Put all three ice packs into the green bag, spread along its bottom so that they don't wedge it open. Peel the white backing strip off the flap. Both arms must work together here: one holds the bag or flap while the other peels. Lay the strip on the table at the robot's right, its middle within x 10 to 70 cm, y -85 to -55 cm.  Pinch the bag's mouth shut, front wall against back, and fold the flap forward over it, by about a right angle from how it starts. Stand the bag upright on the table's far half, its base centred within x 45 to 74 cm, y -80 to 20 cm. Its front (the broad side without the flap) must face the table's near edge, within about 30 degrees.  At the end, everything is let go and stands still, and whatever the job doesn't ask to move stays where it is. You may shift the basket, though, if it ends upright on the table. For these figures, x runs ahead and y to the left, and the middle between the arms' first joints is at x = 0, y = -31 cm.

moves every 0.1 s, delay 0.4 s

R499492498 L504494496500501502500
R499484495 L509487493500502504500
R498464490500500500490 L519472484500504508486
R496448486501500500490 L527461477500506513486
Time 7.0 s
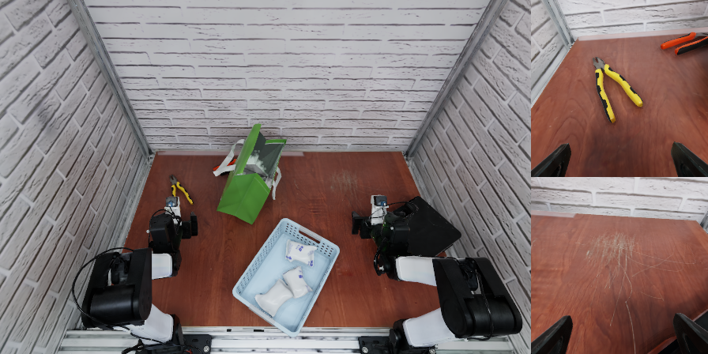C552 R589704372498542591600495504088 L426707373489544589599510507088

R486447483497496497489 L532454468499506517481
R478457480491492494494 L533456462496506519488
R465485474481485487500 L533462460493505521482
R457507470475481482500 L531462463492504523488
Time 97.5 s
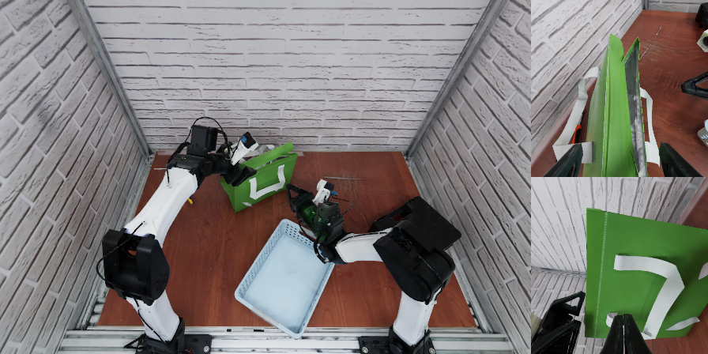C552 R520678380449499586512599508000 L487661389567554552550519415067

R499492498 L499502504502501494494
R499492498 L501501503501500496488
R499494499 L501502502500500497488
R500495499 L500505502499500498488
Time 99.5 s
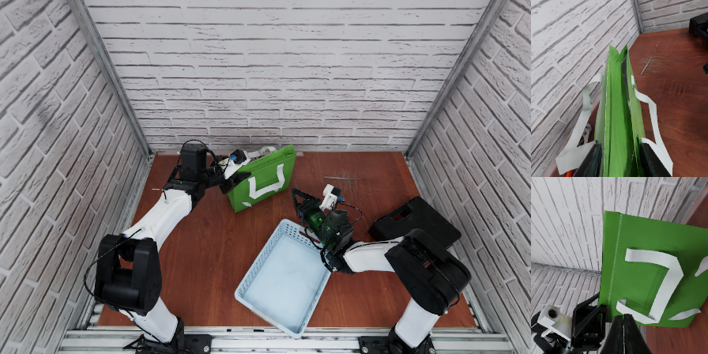C552 R523674375449495586510599511000 L487666389574537556545535418033

L497515502496498502500
L497514501496498502500
L496514501495498502500
L496514501495498502500
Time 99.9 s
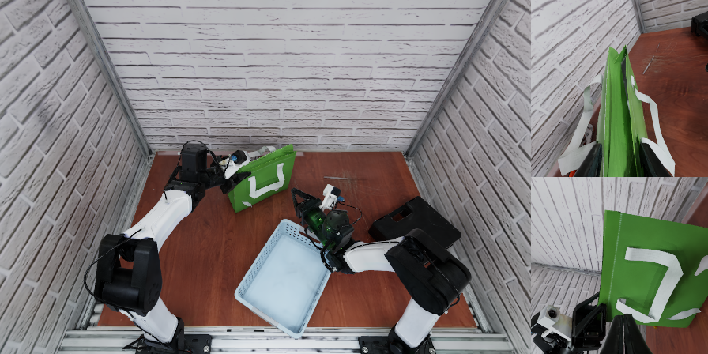C552 R523674375449495586510599511000 L487666390573537557545537419032

L497514501495498502500
L497513501495498502500
L497513501496498502500
L497513501496498502500
L497513501496498502500
L497514501495498502500
L496514501495498502500
L496514501495498502500
L497513501495498501500
L497513501496498501500
L496511503497498502500
L495509504497499502500
L493504509500499502500
L492498513502500502500
L487494523502500502500
L480491531502500501500
L474489538
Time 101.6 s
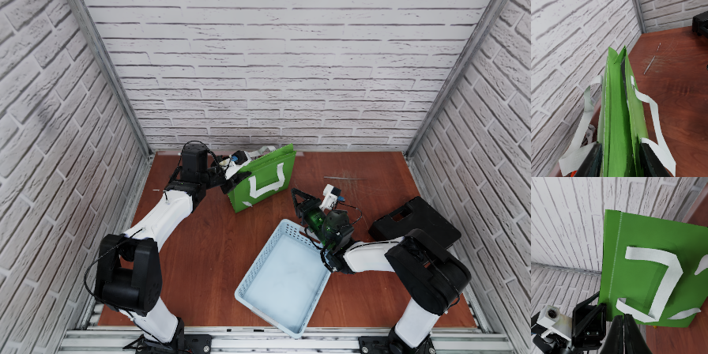C552 R523674375449495586510599511000 L487665390573537557544538419032

L471487539499500498500
L470487539497500496500
L470487538495501495500
L471491537491501493504
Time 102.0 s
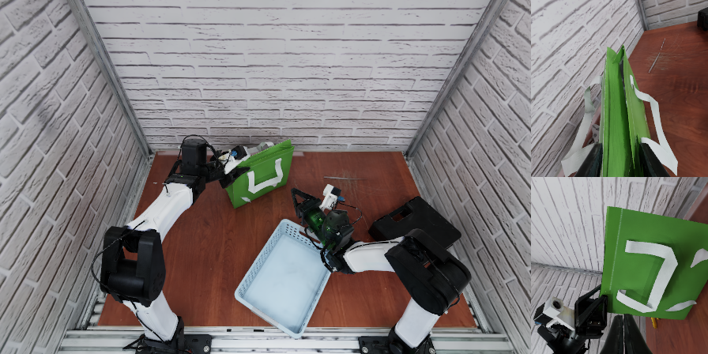C552 R523674375449495586510599511000 L484665398572538558543540419031

L470496538489501492500
L471502535487500491500
L473508532487499492500
L477514526486499493500
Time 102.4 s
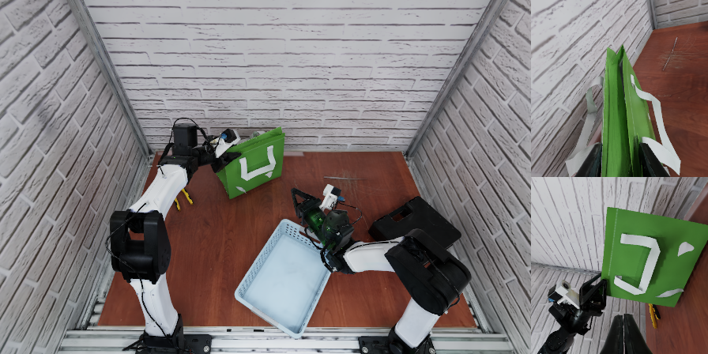C552 R523674375449495586510599511000 L476661412575538555545533417031

L478517523487499494500
L482520517488499495500
L485521513490499496500
L488522508492499498500
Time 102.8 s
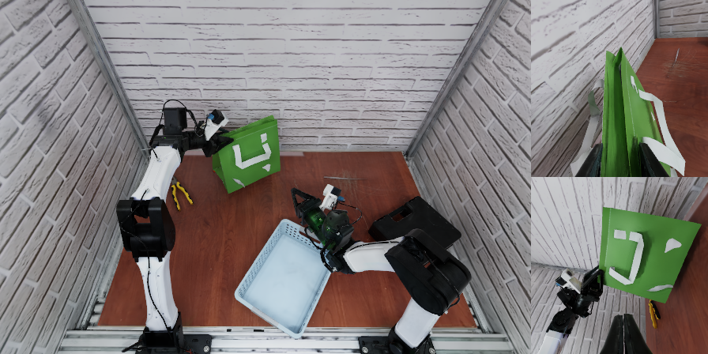C552 R522674375449495586510599511000 L471658421578537551546522414030

L490523506493499499500
L491523504493498499500
L491522504494498499500
L491522504494498499500
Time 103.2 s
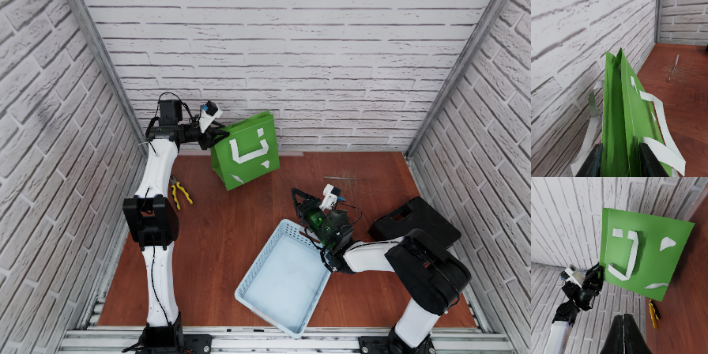C552 R522674375449495586510599511000 L468657425579536549547515413030

L491523504493498499500
L491523504493498499500
L491523504493498500500
L491522504494498499500
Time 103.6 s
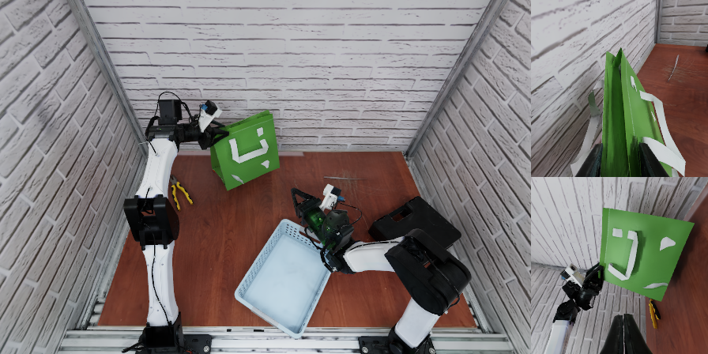C552 R522674375449495586510599511000 L468657425579536549547515413030

L491521505494498500500
L491521504494498500500
L492521504494498500500
L492521504494498500500
L492521504494498500500
L492521504494498500500
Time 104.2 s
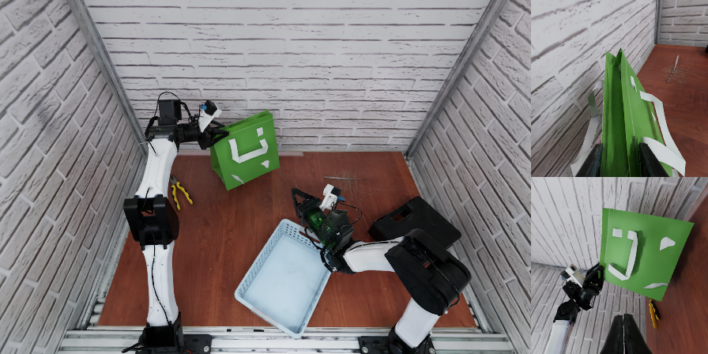C552 R522674375449495586510599511000 L468657426580536549547515413030

L492521504494498500500
L492521504494498500500
L492521504494498500500
L492521504494498500500
L500500500500500500500
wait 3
R505500491500500500490 L502502496500500501490
R510500483 L503503492502500502490
R515500474 L508504484504500503490
R519499471 L512503478507499505490
R519498471 L515504473509499506490
R519499472 L516504470509498506490
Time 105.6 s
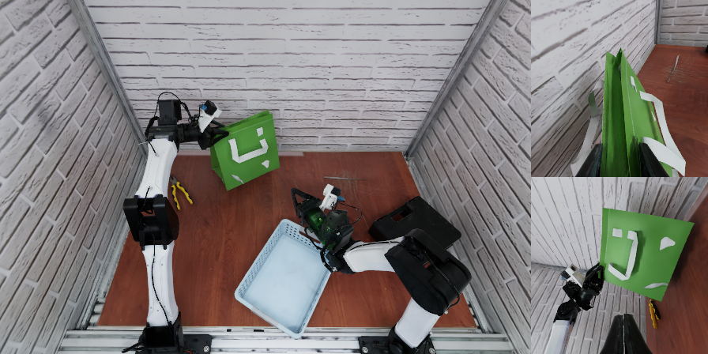C552 R523674374449495586510599511000 L468657425579536549547517413030

R514500480 L517504466508497506490
R509500489 L518504462508497505490
R505501496 L519503457507496504490
R504503497 L519501454506495503490
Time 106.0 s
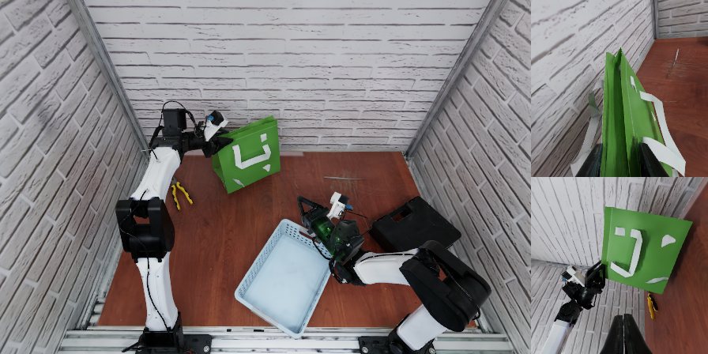C552 R528674365448495585510599511000 L473659416577535553544531416030

R504503497 L519498451504494501490
R504503496 L520494450503494499490
R504502497 L522492448500494497490
R503501498 L523492446499495496490
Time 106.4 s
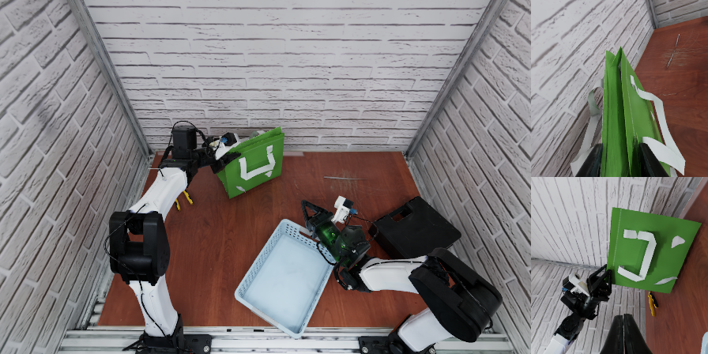C552 R529673363449495586509599512000 L480665403570535562542550424030

R501498499 L527493444497496495490
L528492442497496494490
L526491448496497493490
L524490454495498492490
